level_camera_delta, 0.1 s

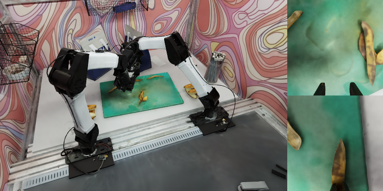R -76 680 906, -17 99 -2, -6 1 100, 9. L -90 620 726, 8 95 31, 96 0 -26, 33. Camera 709, -1 67 74, 100 1 0

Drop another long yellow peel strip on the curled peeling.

R505465492500517500496 L467503494498522500501
